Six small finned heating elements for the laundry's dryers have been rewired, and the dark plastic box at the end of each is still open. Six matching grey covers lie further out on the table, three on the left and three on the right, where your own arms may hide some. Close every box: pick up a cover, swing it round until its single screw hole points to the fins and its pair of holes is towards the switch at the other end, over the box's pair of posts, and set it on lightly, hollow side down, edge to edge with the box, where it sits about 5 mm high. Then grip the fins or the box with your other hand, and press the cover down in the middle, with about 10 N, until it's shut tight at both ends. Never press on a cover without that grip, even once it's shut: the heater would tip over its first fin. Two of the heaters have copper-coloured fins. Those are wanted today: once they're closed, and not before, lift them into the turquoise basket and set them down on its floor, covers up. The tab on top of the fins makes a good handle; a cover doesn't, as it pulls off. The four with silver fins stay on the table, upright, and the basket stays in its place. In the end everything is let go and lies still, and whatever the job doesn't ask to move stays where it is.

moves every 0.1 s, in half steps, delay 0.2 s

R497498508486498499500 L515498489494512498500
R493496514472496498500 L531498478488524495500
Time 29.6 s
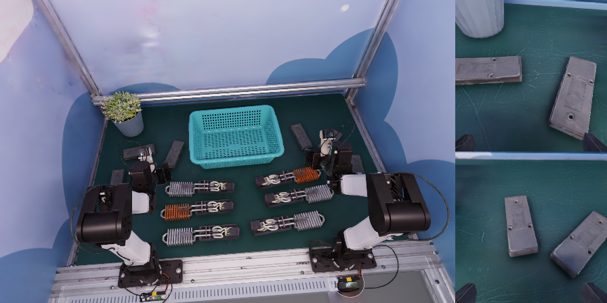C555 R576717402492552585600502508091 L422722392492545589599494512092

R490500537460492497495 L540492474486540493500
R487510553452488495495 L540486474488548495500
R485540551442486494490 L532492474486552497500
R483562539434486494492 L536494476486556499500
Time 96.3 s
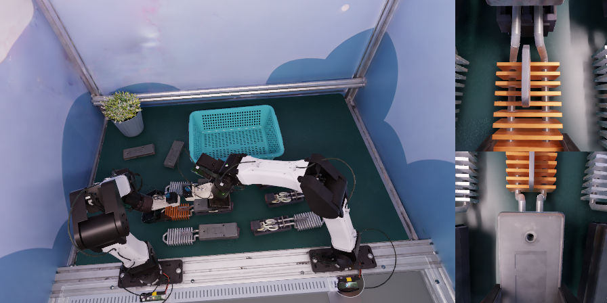C555 R480720345471596498494500600045 L443733346562578502505498400052

R502514498498500496490
R502514500
R502516500
R502522500496500494490
R502522500496500494490
R502522500
R502522500
R502522500
R500520500
R500514500
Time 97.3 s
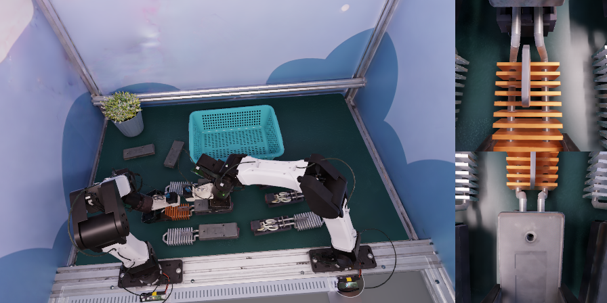C555 R481721345472596497494501600045 L443733346562578502505498400052

R500508500
R500504500
R500504500
hold
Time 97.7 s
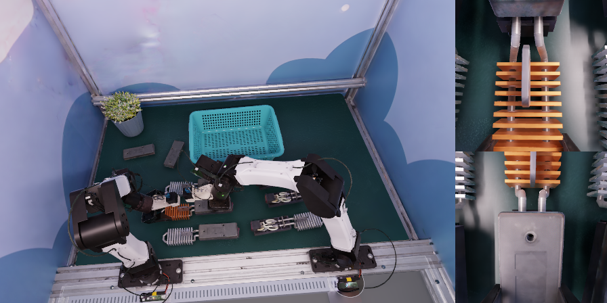C555 R481723345473596497494502600045 L443733346562578502505498400052

R502504500
R502504500
R502504500
R500504498
R500504498
R500504500
hold
hold
hold
R500504498
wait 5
R502504500500500502490
R502506500
R508516497498500498490
R514522495496500496490
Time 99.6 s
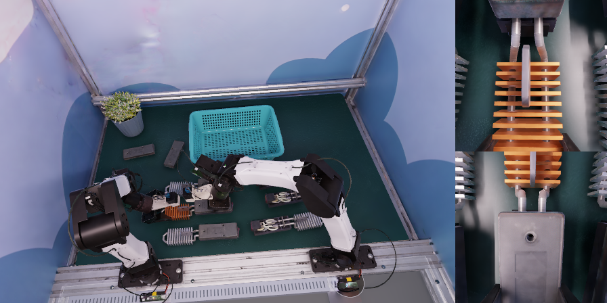C555 R481723345473596496494502600045 L443733346562578502505498400052

R518528493497500492490
R518528493497500492490
R521526491497500490490
R525532490495500488490
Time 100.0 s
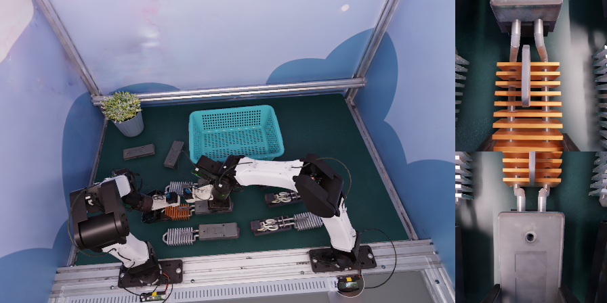C555 R481724345473596496494502600045 L443733346562578502505498400052

R529536490495500486490
R531540488493500484490
R533546486493500484490
R533544488493500484490
R533544488493500484490
R533544488493500484490
R531544488493500484490
R531544488493500484490
R531544488493500484490
R533544488493500484490
R533544488493500484490
R531544488493500484490
R516524493497500492490
R500504498500500500490
R502504498500500500522
R504506498500500498522
R504504498500500498516
R502490500
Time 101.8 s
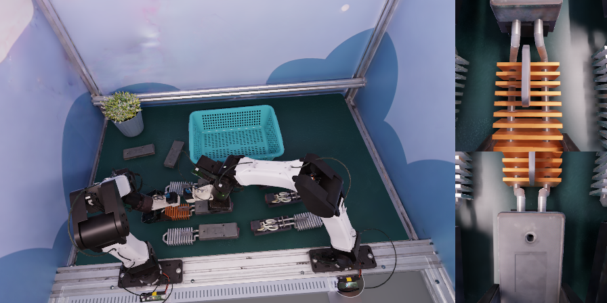C555 R481725345474596496494503600057 L443733345562578502505498400052

R498480500
R498480500
R506456498500500504500 L502498496498500500524
R514434497 L503494492496500498524
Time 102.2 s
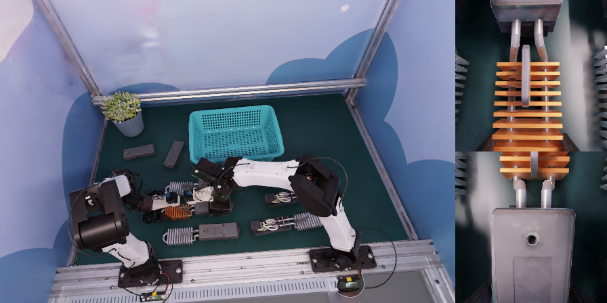C555 R482728345476597495494504600065 L443733345562578502505498400052

R532404498499496512500 L505474490494500498519
R546380499501494522500 L505454488494500498500
R564390498502492526500 L508444493
R580420495500492524500 L512442497
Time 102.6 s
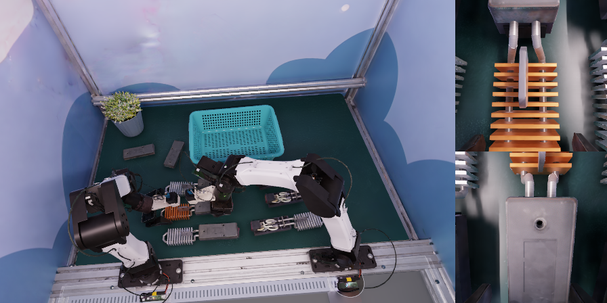C555 R483724344476597494494505600065 L443733345562578501505497400075

R579450491501490520500 L516452495
R575470489499488518500 L528454498498500498481
R571472490501488520500 L536452502500498496481
R573470491501488522500 L542446507502498496489
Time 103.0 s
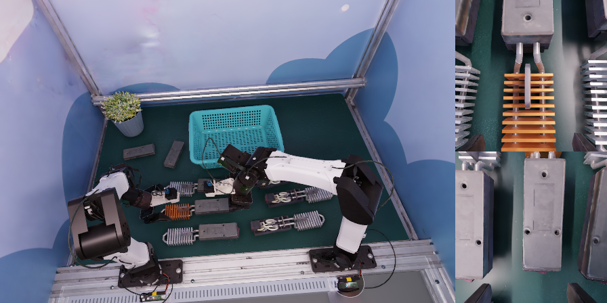C555 R498711343466594493493505600065 L444726345562578501505498400071

R573470489503488522505 L546454507501496492465
R573472487503488522505 L548464505499496490465
R573476485501486522500 L550474501497496488481
R547480489501488518500 L536478504499496490500
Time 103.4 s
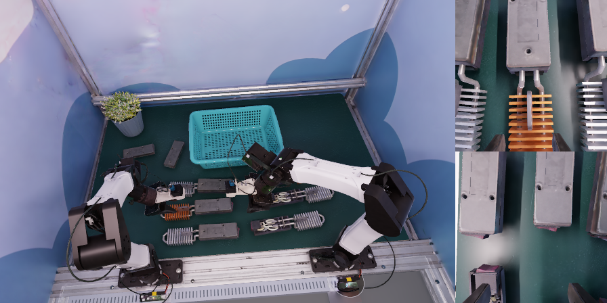C555 R512710341461591491491506599068 L450720346562578501503499400032

R549484487501488516500 L520482507503494492500
R559490482499488514500 L509486509502494494500
R580494477497488514500 L506488506504496494500
R559490482499490512500 L506490506504498494500
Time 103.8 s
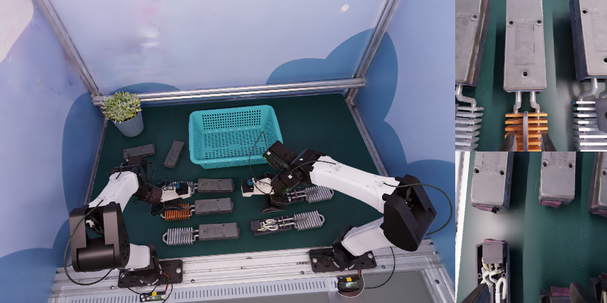C555 R522709341454588490489505599070 L455718345565576499503496400023

R558492478499488508500 L506490506504498496500
R562496474500488504500 L504492504
R580500475498492504500 L502494504
R588504474500492502500 L502496502
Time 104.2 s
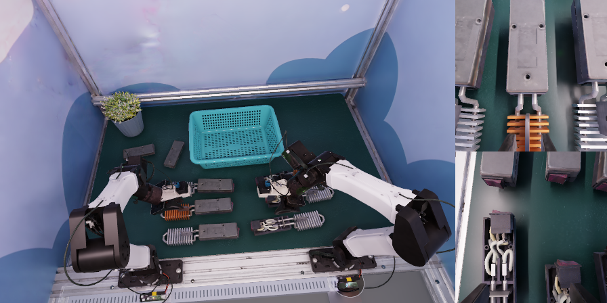C555 R533709340451587490488504599070 L455718346566575501504497400023

R586510471500490504500
R578512469500486504500
R574522471502486504505
R564526472504484504505
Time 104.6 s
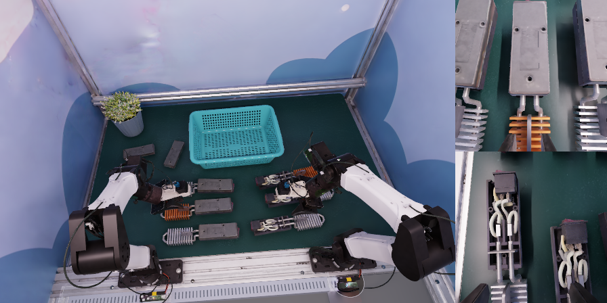C555 R547711339452587492491504599070 L456717346566575502505498400023

R554526473506486504500
R540518476506484504500
R527518480506486504500
R517518479502488504500
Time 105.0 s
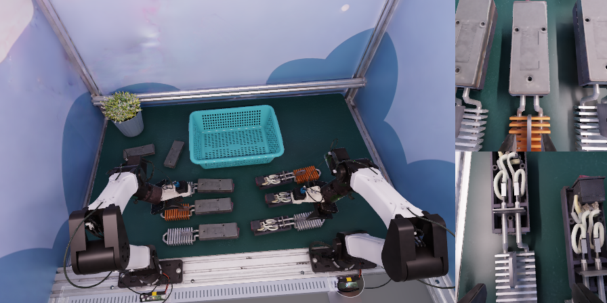C555 R558716338452587493490503599074 L456717346566575502505498400023

R511520479500490504500
R509516485500492504500
R509514489500494504500
R507512490
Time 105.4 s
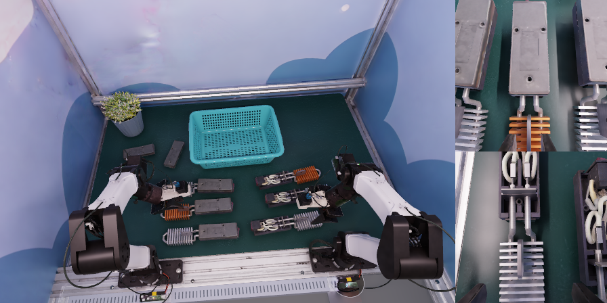C555 R562720336451587492486501599074 L456717346566575502505498400023

R507514490
R507514488
R505510490
R503504492
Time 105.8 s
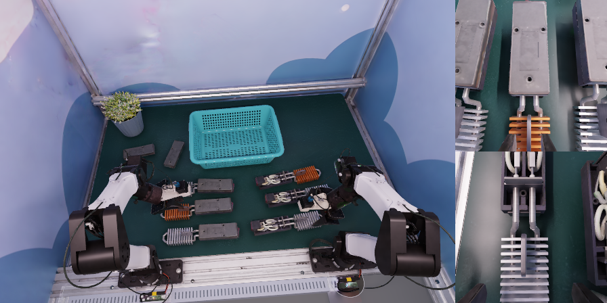C555 R563723335451587492485501599074 L456717346566575502505498400023

R500500494
R499498492
R499498492
R499498490
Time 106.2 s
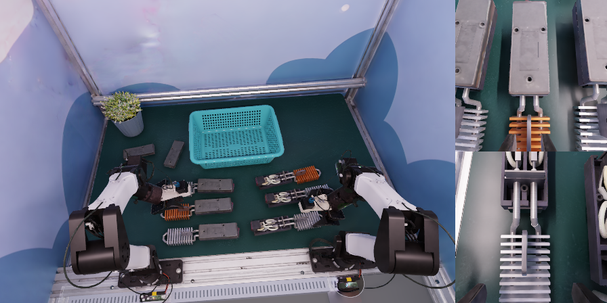C555 R564724335451587492485500599074 L456717346566575502505498400023

R499498490
R499498490
R499496492
R498496494
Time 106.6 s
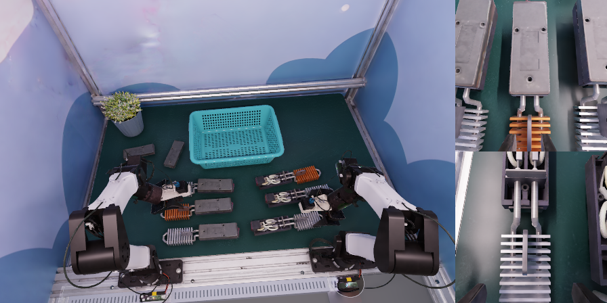C555 R564724335451587492484500599074 L456717346566575502505498400023

R498496496
hold
hold
hold
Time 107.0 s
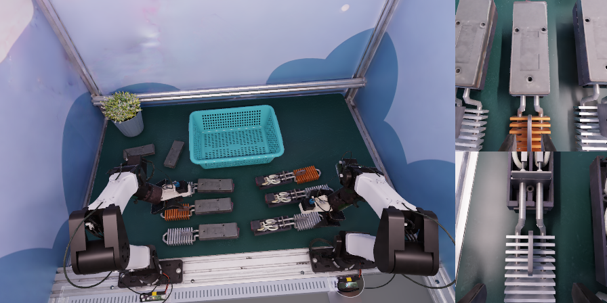C555 R564724334451586491484501599074 L456717346566575502505498400023

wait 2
L500516502502502500500
L500528504
L500538504
L502544498500502500500
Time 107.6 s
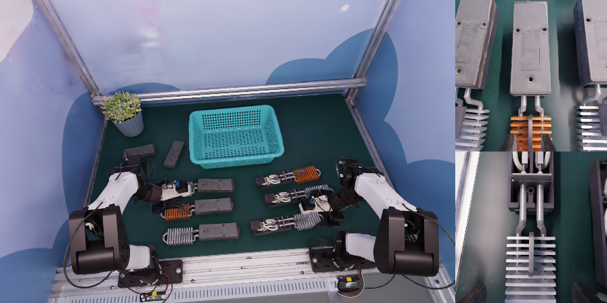C555 R564724334450586491484501599074 L456717347566575502505498400023

L502540494
L500534494
L501532492496500500500
L501534490494500500500
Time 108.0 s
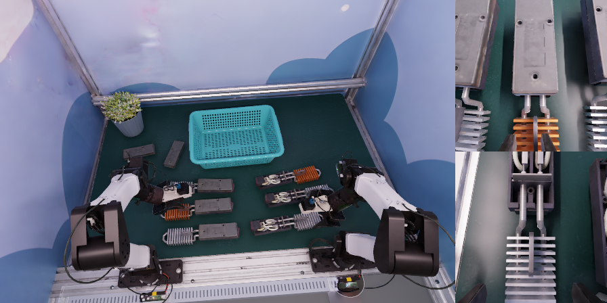C555 R564724334450586491484501599074 L456721348566575504504501400023

L501534486492500499500
L501532486492500499500
L501526486492500499500
L501522488494500500500
